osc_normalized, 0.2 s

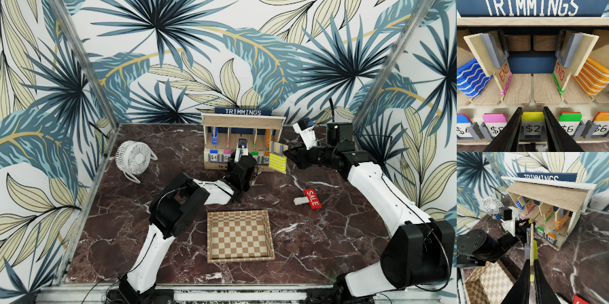R 400 -159 228, 53 65 -55, 59 -75 -30, 4. L 500 -15 103, 97 -6 -25, -6 -100 1, 31. Camera -115 58 879, 62 -2 -78, -1 -100 2

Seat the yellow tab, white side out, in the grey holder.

[0.000, 0.000, 0.000, 0.000, 0.000, 0.000, 1.00, 0.013, 0.001, 0.070, -0.022, -0.027, 0.003, 0.33]
